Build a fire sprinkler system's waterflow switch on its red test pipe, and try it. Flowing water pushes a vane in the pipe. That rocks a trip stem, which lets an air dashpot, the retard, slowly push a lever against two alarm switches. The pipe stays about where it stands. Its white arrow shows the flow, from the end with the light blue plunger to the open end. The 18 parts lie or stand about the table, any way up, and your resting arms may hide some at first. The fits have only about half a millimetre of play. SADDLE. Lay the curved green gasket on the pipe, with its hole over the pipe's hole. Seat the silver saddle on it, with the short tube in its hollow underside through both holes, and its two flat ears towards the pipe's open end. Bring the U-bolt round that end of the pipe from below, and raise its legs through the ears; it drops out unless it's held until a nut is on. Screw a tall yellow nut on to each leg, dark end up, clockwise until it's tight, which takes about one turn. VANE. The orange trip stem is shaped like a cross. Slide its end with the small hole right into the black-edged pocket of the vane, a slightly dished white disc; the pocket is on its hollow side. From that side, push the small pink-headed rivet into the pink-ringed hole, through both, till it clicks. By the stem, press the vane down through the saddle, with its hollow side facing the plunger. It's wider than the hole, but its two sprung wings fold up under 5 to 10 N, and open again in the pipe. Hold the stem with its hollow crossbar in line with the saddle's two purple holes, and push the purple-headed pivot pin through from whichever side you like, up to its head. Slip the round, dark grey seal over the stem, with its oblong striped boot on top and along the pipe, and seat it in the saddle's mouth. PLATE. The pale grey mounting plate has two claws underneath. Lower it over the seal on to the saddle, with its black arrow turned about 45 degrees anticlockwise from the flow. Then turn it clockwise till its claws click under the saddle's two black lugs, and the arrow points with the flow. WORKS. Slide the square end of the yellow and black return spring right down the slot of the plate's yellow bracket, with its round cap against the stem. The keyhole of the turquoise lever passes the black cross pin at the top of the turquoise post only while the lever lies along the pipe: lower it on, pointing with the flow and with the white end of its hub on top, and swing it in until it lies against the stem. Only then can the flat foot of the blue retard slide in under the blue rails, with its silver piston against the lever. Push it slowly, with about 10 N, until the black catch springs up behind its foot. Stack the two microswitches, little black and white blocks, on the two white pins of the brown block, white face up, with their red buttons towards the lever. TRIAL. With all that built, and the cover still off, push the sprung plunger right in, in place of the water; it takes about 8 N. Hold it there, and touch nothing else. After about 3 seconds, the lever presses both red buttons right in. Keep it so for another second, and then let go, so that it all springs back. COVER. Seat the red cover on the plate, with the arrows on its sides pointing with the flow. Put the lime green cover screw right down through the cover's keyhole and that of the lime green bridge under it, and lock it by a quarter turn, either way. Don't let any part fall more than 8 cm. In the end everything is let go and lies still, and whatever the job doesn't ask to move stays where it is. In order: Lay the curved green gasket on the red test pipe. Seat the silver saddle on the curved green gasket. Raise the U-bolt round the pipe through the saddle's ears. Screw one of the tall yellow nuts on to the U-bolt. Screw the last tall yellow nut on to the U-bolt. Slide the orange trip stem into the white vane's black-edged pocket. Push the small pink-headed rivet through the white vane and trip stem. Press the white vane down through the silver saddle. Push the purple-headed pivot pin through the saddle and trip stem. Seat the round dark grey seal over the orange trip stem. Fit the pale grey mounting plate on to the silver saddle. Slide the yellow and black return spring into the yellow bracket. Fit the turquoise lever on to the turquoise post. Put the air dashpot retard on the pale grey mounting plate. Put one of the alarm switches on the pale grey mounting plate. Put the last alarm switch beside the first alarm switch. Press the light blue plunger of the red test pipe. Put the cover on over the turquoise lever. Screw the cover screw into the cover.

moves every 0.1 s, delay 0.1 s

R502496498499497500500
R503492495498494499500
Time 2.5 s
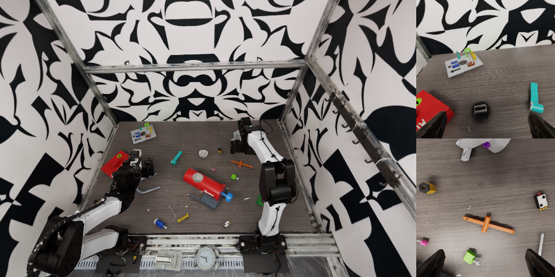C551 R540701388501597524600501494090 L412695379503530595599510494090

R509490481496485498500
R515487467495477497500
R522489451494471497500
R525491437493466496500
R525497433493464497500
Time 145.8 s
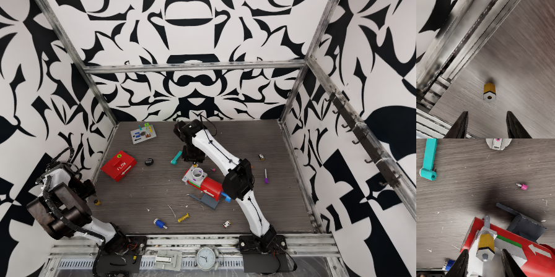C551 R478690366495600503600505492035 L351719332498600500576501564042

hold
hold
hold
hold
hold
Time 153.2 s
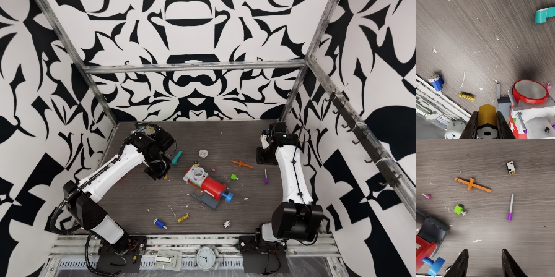C551 R556679361491596527600510498036 L445689346506600502560495580019

R498497501503499501500 L532487502499491502490
R499499501 L525491500499492502490
L519494499499493503490
L514495499498493503490
L515494500499495503490
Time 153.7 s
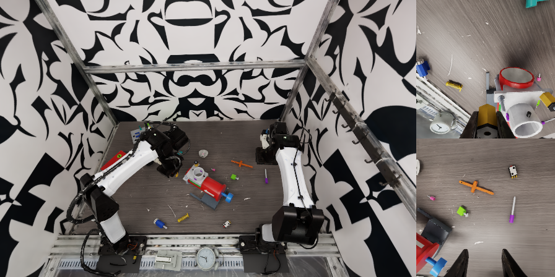C551 R555678361490595530599511500036 L457687348507600502556494583019

L514496499499496503490
L509497498499496503490
L506496498499496503490
L502496498499496503490
L501498498500497503490
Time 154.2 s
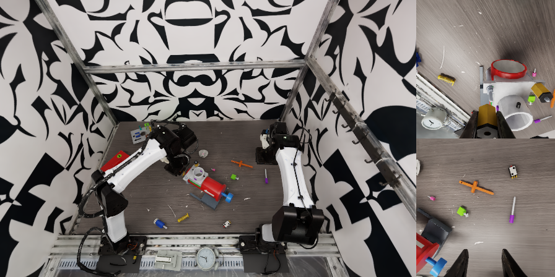C551 R555678361490595530599511500036 L464686349507600502554495584019

L501501498499497503490
L502502498500497503490
L503503499500497503490
L501501500500498502490
L500499501501498502490
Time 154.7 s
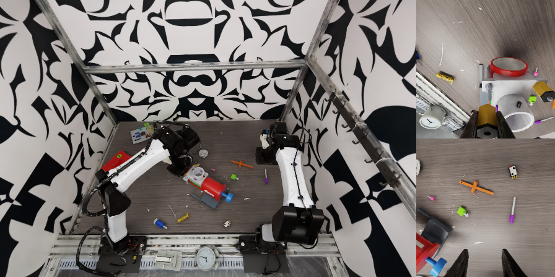C551 R555678361490595530599511500036 L466688348506600501554496584019

L498498502501497502490
L498497502501497502490
L498497502501498502490
L498497501501498502490
L497498500
L496499499
